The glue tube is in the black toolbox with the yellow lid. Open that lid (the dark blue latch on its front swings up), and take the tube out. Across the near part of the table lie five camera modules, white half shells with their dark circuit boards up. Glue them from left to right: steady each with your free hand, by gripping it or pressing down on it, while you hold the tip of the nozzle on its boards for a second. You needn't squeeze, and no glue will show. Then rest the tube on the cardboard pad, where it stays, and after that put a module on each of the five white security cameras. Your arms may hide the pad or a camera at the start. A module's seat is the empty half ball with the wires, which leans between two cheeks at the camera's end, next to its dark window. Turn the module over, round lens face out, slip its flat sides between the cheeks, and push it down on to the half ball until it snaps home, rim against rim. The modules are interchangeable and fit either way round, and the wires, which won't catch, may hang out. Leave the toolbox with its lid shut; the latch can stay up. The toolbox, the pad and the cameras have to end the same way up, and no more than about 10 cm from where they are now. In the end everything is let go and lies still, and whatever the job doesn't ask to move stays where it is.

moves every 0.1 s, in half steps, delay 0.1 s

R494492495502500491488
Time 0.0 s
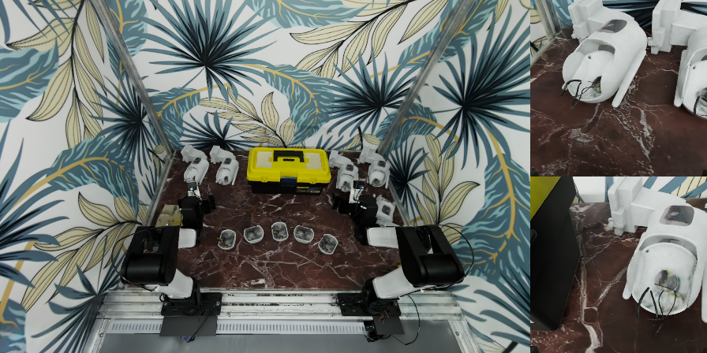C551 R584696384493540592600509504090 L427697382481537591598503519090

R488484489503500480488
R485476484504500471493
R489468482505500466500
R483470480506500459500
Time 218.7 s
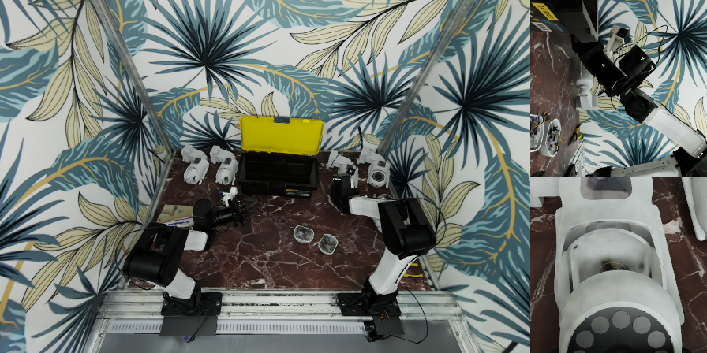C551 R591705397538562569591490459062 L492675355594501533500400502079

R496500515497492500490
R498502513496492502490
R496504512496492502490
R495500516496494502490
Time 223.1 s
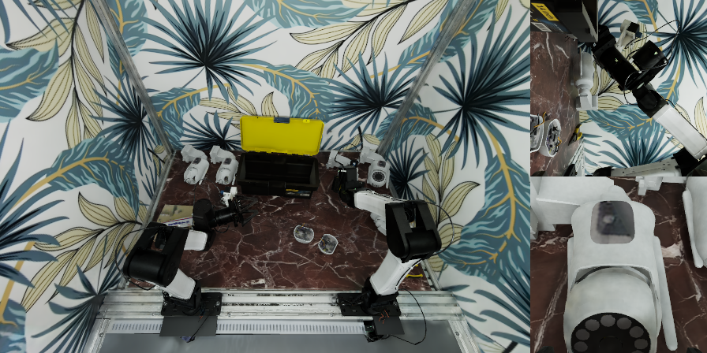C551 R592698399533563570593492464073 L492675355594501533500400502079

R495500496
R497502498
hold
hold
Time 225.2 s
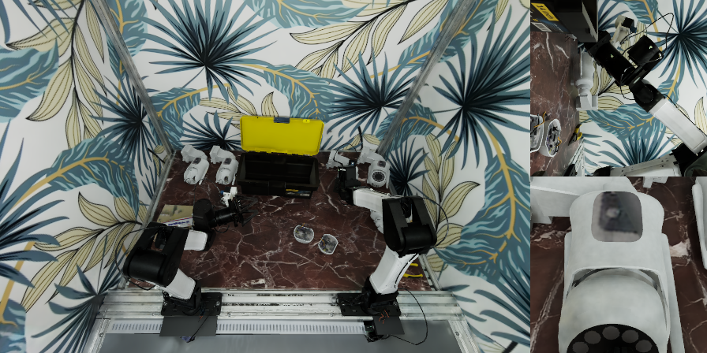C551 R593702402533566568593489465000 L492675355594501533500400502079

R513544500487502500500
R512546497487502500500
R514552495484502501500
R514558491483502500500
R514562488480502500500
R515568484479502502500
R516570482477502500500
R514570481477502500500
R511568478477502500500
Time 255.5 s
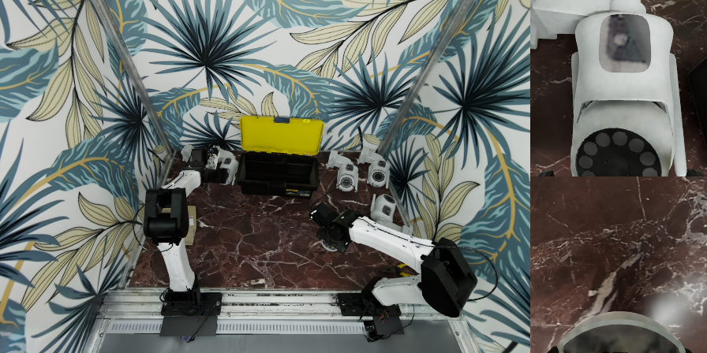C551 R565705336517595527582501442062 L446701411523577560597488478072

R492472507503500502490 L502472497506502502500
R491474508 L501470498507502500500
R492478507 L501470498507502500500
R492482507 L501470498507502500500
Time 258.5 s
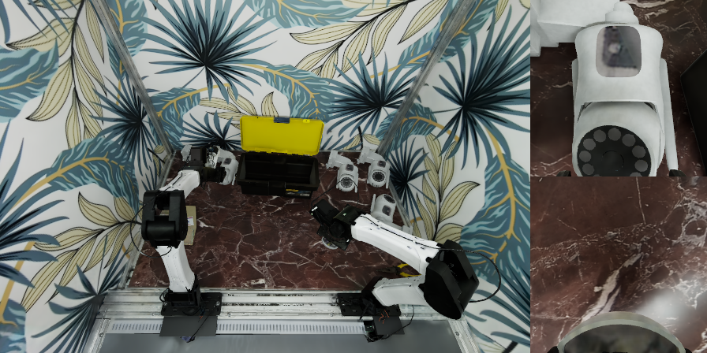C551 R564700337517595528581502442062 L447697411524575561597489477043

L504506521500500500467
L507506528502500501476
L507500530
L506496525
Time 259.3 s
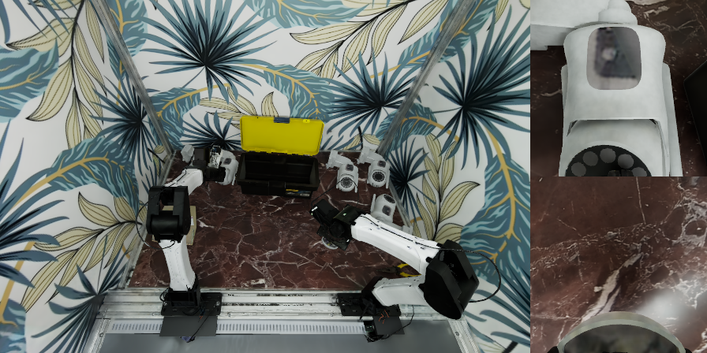C551 R564700337517595528581502442062 L449701414525576560596488475000

L499534494492496501500
L498534493489496502500
L496542485486496502500
L496542482483496502500
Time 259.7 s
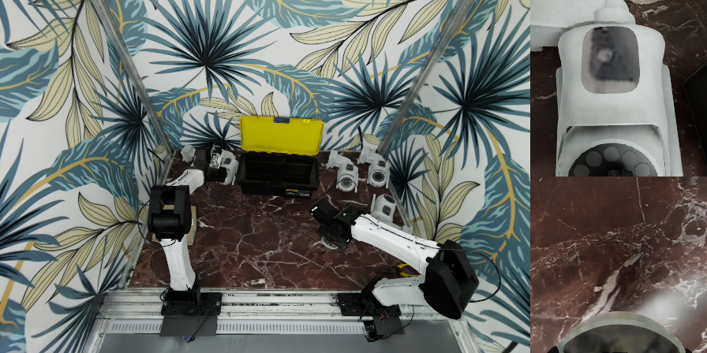C551 R564700337517595528581502442062 L449703415525576560596488475000

L496548479483496502500
L495550476480496503500
L496556475480496503500
L496560472478496503500
L497566470476496502500
L498570466475496504500
L498574466473496502500
L498574466473496502500
L498574466473496502500
L498574466473496502500
L498574466473496502500
L498574466473496502500
L498574466473496502500
L498574466473496502500
L498574466473496502500
R487494508504496508490 L496556472479496502534
R475488514507494518490 L494538478485496504534
R463482520510490527490 L488522486489494504523
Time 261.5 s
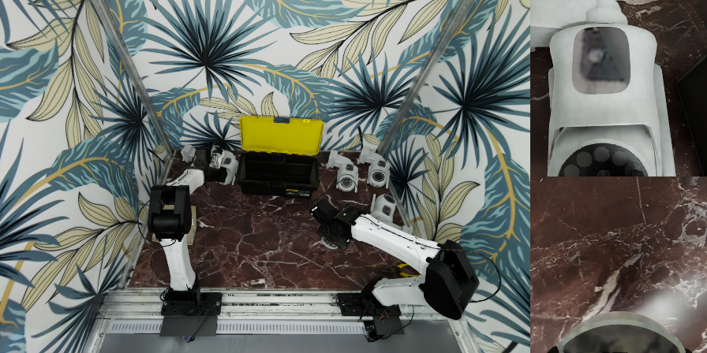C551 R564700337516595528581504442062 L452702414528575559595486473022

R453480522510488533490 L472510497495490506500
R444480528511484538490 L470492497500490507500
R436480532512482544490 L467474498502490507500
R429478535514480548490 L467450490502490504500
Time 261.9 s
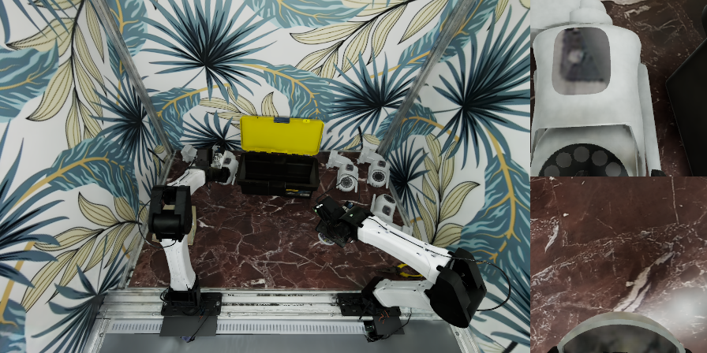C551 R559696340502594535582518446062 L453702414529575559595486472033

R426478535514478551490 L466426485503490502500
R426480532514476551490 L476410469502492494500
R426484529513476550490 L487398460504494488500
R424486531513474550490 L500404450502496481500
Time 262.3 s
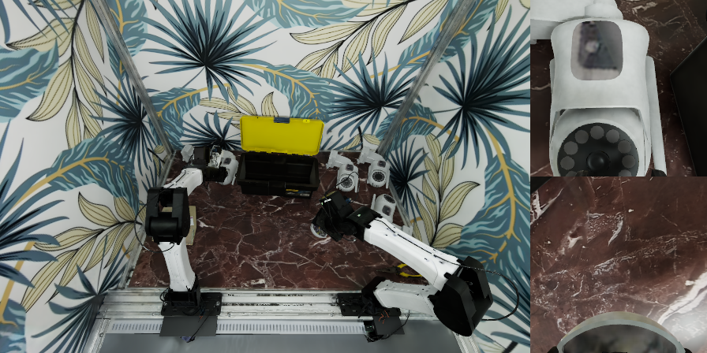C551 R551692345480589541579540453062 L450697411527576559596485474034

R422484531513474552490 L508422436496498475500
R422478534517474555490 L513442425489500472500
R419470535518474556490 L516450422487500470500
R419464535521474556490 L520448423488500469500
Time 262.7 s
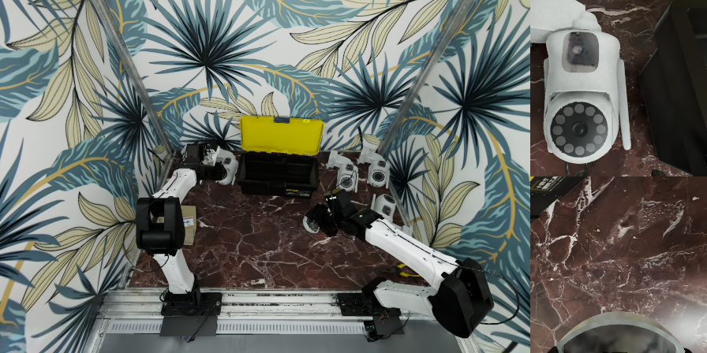C551 R543690349458580543571558460062 L452687404535573558593475474034

R421460536524474555490 L523444422488500466500
R421462536524474555490 L525444424489500464500
R424462535523474557490 L525444424488500463500
R425456534523476557490 L527448423488502463500
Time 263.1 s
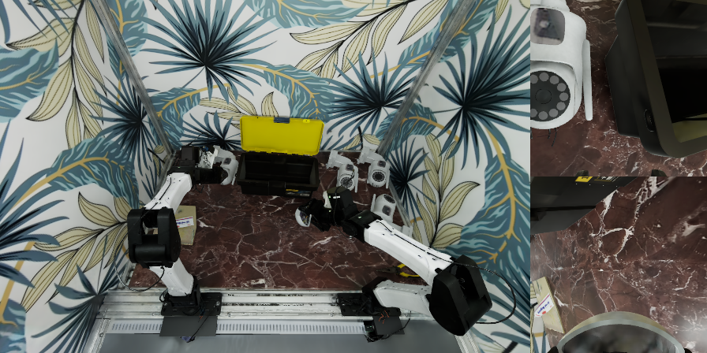C551 R535686355439565545559575471062 L456680394547570554588461475034

R426450532524476558490 L531448426487502460500
R427446531526474559490 L533450425488502459500
R428444529527474560490 L535452426487502458500
R432442524529474559490 L538452426488502456500
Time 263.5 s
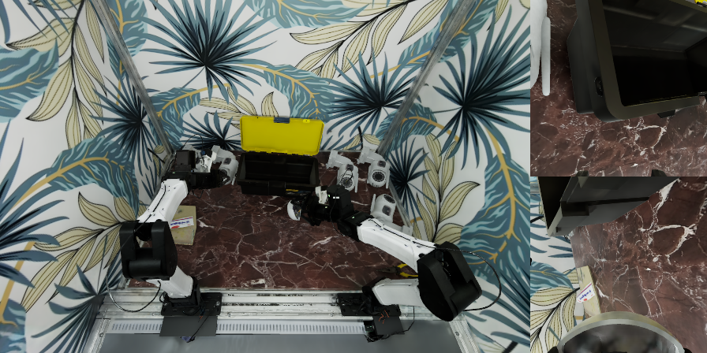C551 R526684360423546544541589479062 L460675384559564550580444476034

R434438521529474559490 L541452428486502455500
R437434518531474558490 L543454432488504453500
R439434515531474558490 L547452438490504450500
R442450511528474553490 L551456441491504448500
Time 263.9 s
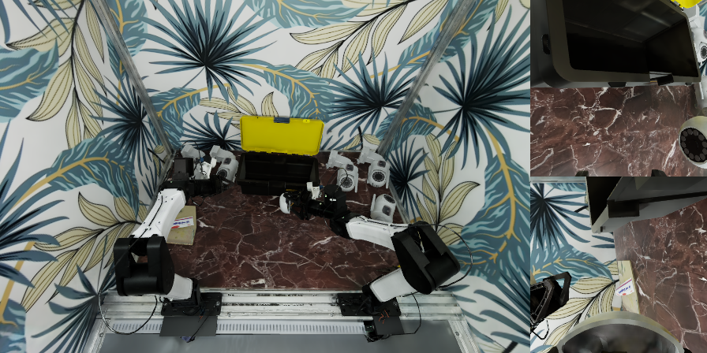C551 R517681366412524542521597487062 L466671374572554545566428481034

R446462509524476548490 L552456444491504446500
R460460500522480534490 L556456452492506447500
R472448491524484525490 L558458456493506445500
R484444485523486520490 L559466464493506445500
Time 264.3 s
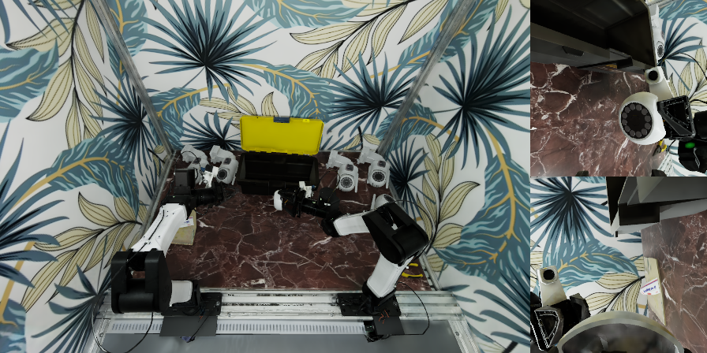C551 R512682370408509538505599490062 L474669366583538541546412487034

R486456485519488514490 L558472469496504445500
R489468484517488510490 L556472475499504444500
R489476484514488508490 L557466477503504445500
R490480487512490507490 L537458490508502459500
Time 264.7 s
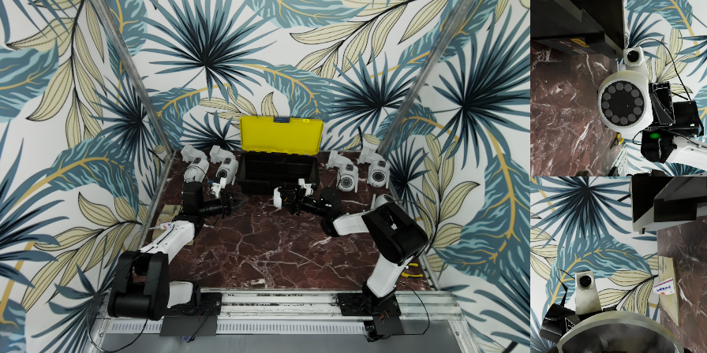C551 R511678369407502537500600494062 L484673359591520536523403495034

R493488490509494504490 L526464495507500468500
R496492495506496502490 L516468499507498478500
R500496500 L516488495500500483500
R502500501 L514500495497498488500
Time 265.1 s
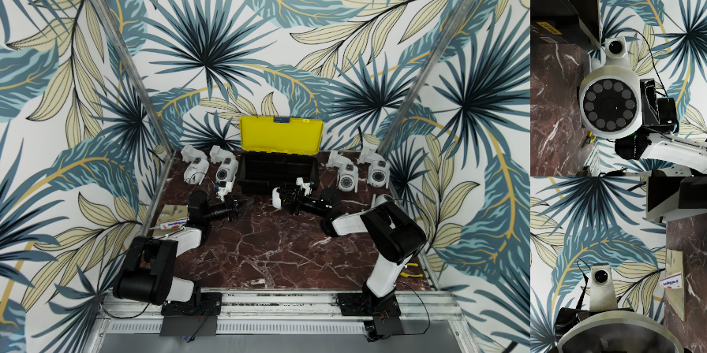C551 R509676368406498533498600499062 L489672357594506534508400497034

R502502504 L510500497498498489500
R502504504 L506500499499496492500
R502504504 L504500501499496492500
R502502504 L506500499499496492500
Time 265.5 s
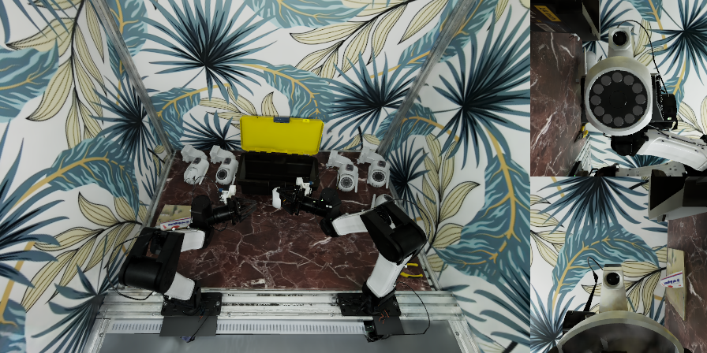C551 R509675368405498532498600499062 L491675355595504531504400500034

R502502504 L506502499498496493500
L504502501499496494500
L500496503501494496500
L499494504502494497500
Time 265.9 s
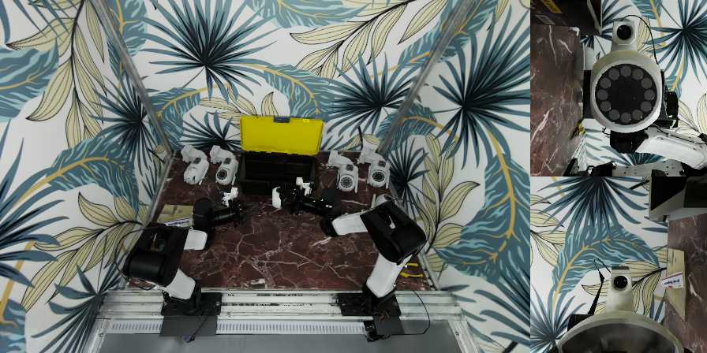C551 R509675368405498532498600499062 L492676355595502530501400503034

L498492503502494497500
L496492505
L496496505
L496496505
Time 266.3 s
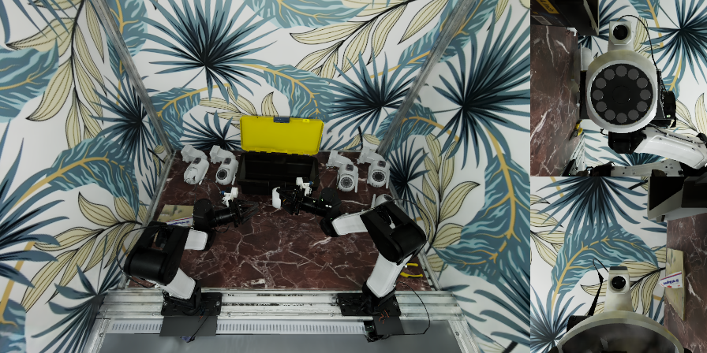C551 R509676368405498532498600499062 L493676355595501531500400502034

L496498505
L498498503
hold
hold
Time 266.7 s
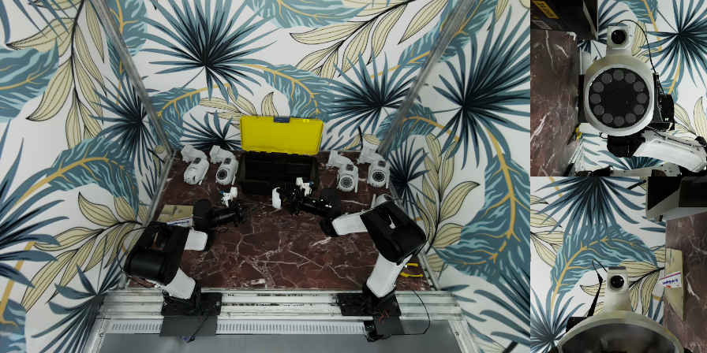C551 R509676368405499532498600499062 L492676355594500533500400502034

hold
hold
L518498513500498500540
L534498528498494499540
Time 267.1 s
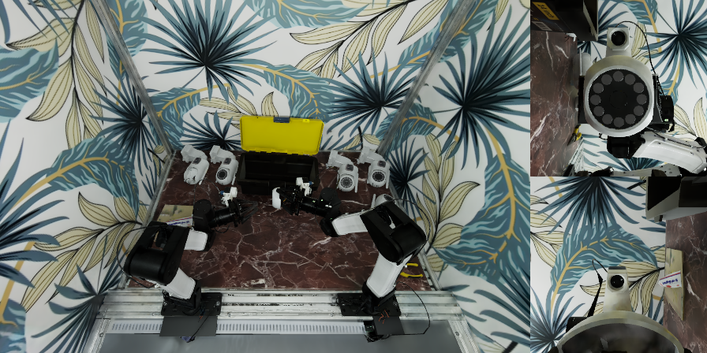C551 R509676368405499532498600499062 L492676355594500533500400502043

L549500534498494499527
L550496543501492498507
L534492535501492498500
L529490532503494500500
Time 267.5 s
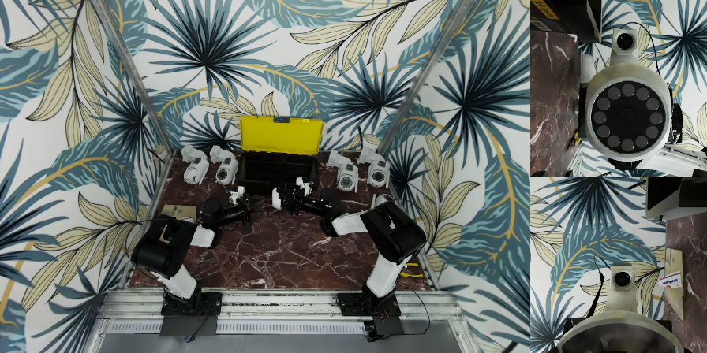C551 R509676368405499532498600499062 L500677358594501534500400504079

L525490526
L528494526
L522498521
L520498517
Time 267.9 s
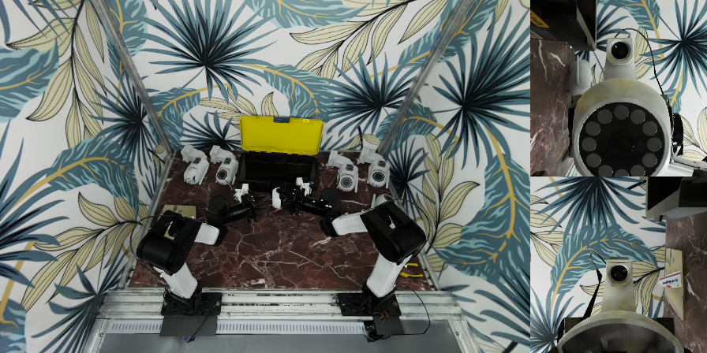C551 R509676368405499532498600499062 L504676361594500535499400503079

L519498514
L520498513500500500500
L522498514
L521496516500502500500
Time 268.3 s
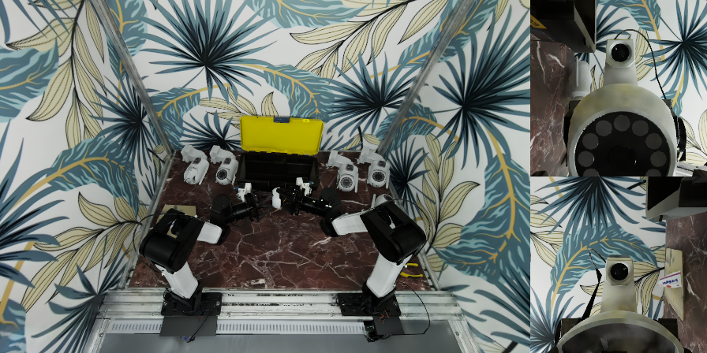C551 R509676368405499532498600499062 L506676362594500535499400503079

L518494513
L512496511
L508500509
L507500508
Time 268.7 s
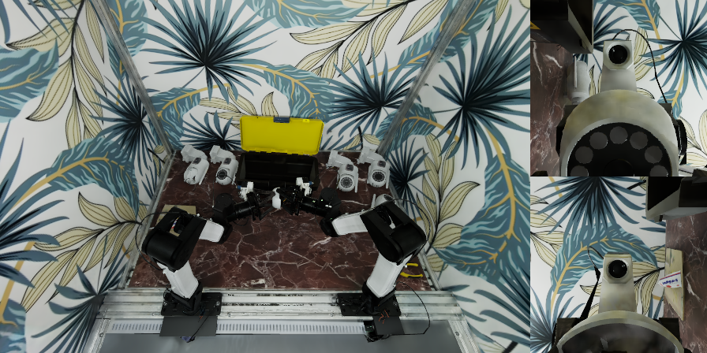C551 R509676368405499532498600499062 L508676362594500535499400503080

L507500508
L506498509
L504498508
L504498505
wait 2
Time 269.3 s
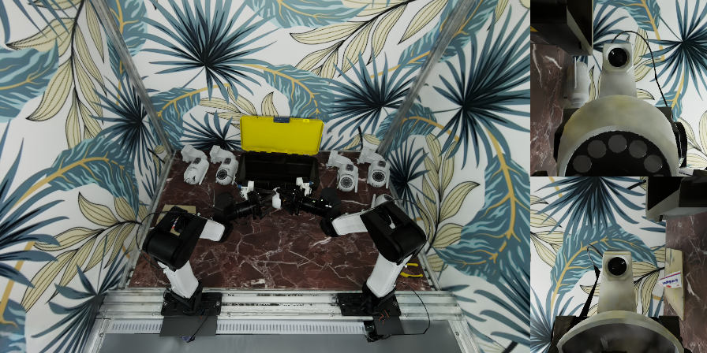C551 R509676368405499532498600499062 L509676363594500535499400503080

L502500501500500500470
L502500501501500498470
L500500500501500498484
L500498500503500500489
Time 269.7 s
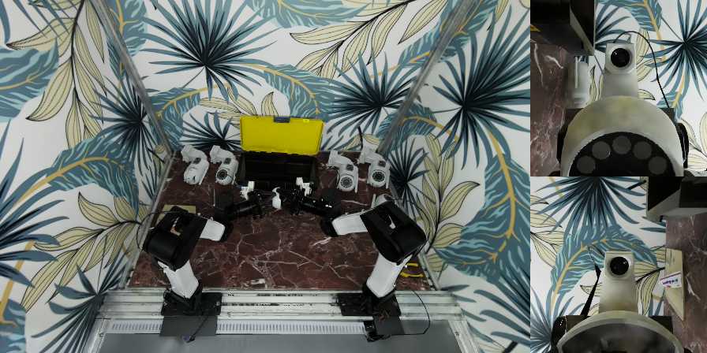C551 R509676368405499532498600499062 L509676363594501534499400503062

L500498500503500500489
L500498500503500500489
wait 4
R501498498502500501527
R501498498502500501527
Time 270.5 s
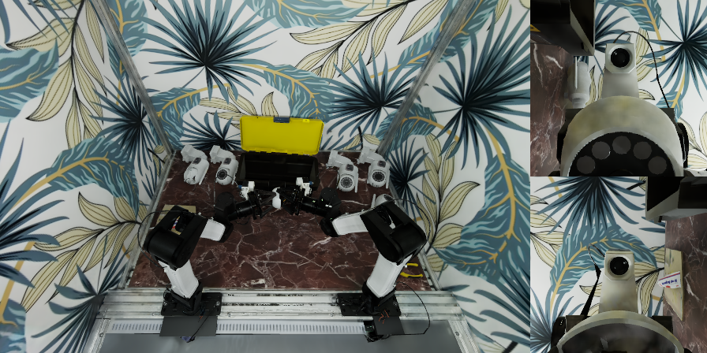C551 R509676368405499532498600499065 L509676363594500534499400503062

R501500498499500502519
R500504497 L498496499
R501506498 L498494499
R501508498 L498496499
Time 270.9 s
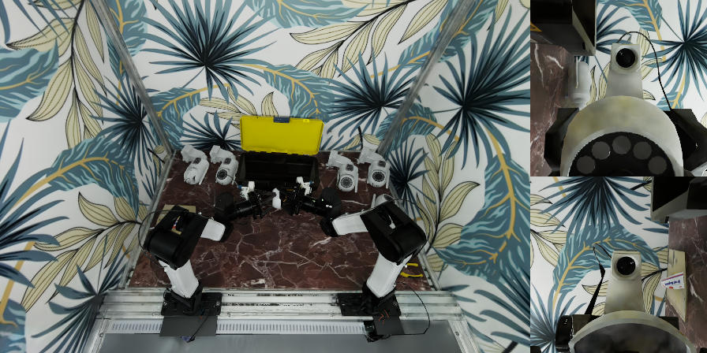C551 R509675368405497532497600500087 L509676364594500534499400503062

R500506497498498499500 L501494496503502500490
R498504493 L502494491503504500490
R522504491501500496500 L479498484500504503490
R549504492500506493500 L454500478501504506490
R553502499505512484500 L434502481504504515490
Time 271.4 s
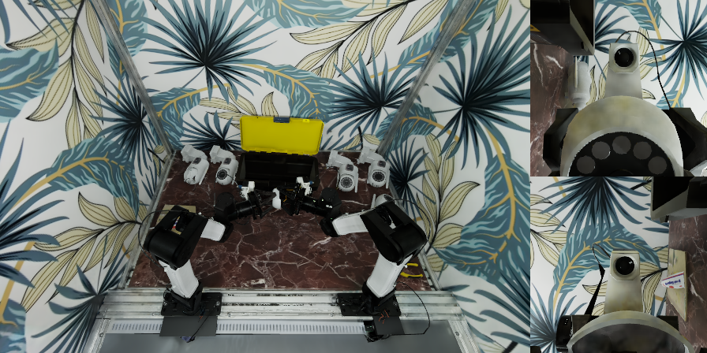C551 R510675367406498533497600500087 L508676363594500534500400502062

R546500512508516476500 L425500494506504522490
R521498526512518467500 L429502502507504528490
R508502536514522461500 L433512503504506531490
R504498551517528458500 L435514507503508532490
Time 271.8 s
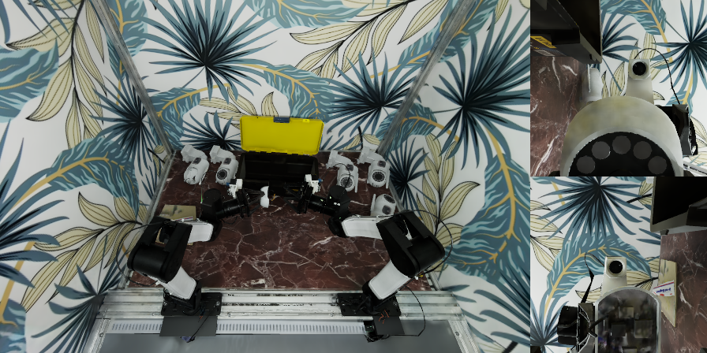C551 R516671369408503539506600506087 L496675364593507537509400497062

R505498556519530454500 L435514507503508532490
R504506555516530452500 L434518505500508533490
R504514555513530450500 L433524503499508532490
R508510553514530451500 L434522501499508532490
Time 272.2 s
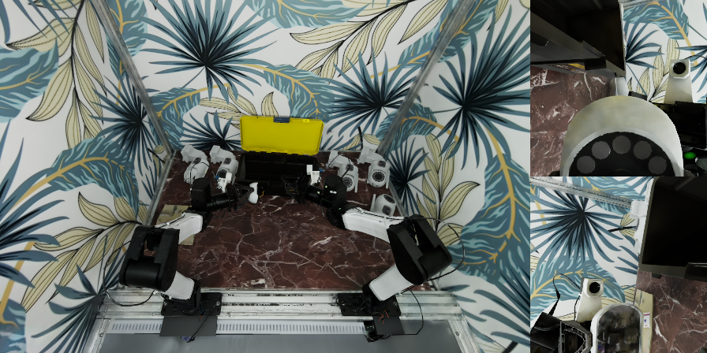C551 R516667377415513552524596515087 L485676369590520539525404492062

R509502552517530450500 L434518498500508530490
R512496551517530450500 L434514498501510528490
R511492553519530452500 L434512498501510528490
R512494554517530450500 L434516498500510527490
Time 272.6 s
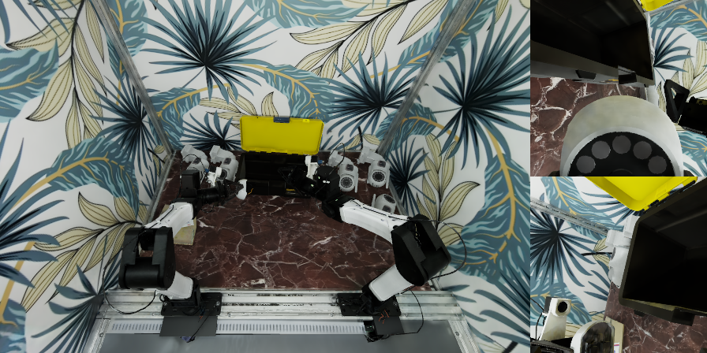C551 R516663385427523564544587520087 L473676374585533542541410487062

R512502554517532450500 L436522495498508526490
R512510554516532449500 L435524497498506526490
R512510554514532448500 L434524498500506527490
R512504554516532449500 L433520503501504528490
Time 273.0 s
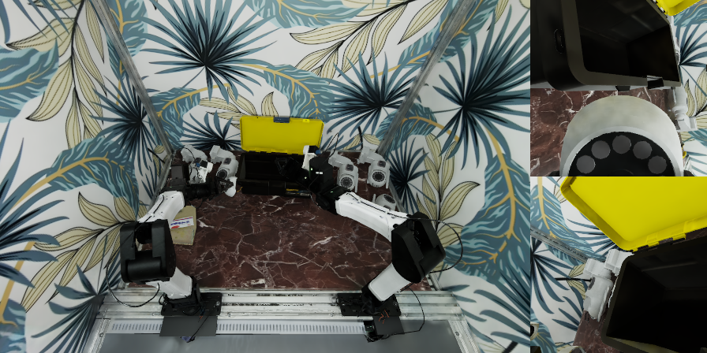C551 R516657393441526576562575523087 L462677378579543543554418482062

R512498554516532449500 L432520504501504528490
R513498552517532450500 L432520504500502527490
R513498552516532449500 L431522506500502527490
R514498551514532451500 L431522506500502527490
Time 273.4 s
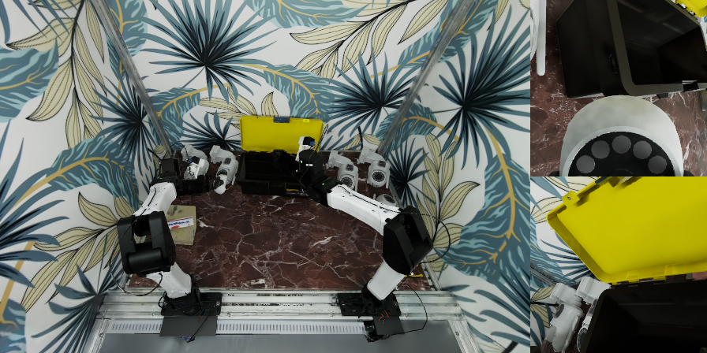C551 R515653401457527586578559520087 L451679382572553546567429478062

R513494550516532452500 L431520506500502527490
R511492548516532452500 L432520507500502527490
R508492549517532450500 L432520507501502526490
R508490549516532449500 L431522509501502526490
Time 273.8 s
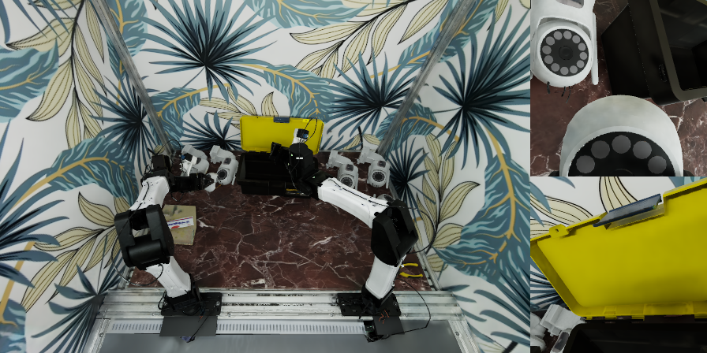C551 R516648409475523594590542514088 L440682387562561549577442475062

R510490547516532449500 L431524509501500526490
R510488547516532452500 L430524510501500526490
R508486546516532452500 L430522510502500527490
R502488547517528458500 L430522513504500525490
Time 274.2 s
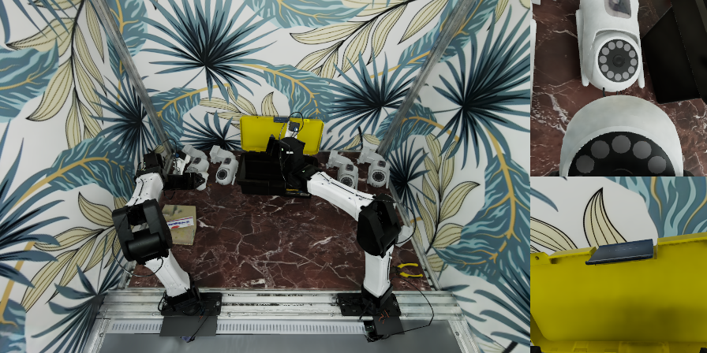C551 R516644416492517598598521504088 L428685391552568552585456473062

R496490545514526461500 L430522513504500525490
R497498530509520472500 L429524515504500525490
R498504516504512481500 L430522517504500525490
R500508503501508488500 L450516510502500517490
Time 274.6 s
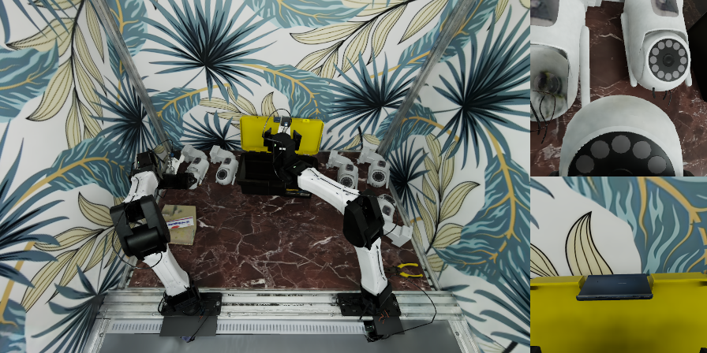C551 R515641423505509599600506495088 L417688394541573555591470471062

R499508502500504493500 L455514506504500515490
R496512502499504494500 L461512506503500512490
R494514501498502493500 L460514507503498512490
R493516502 L465514504500498510490
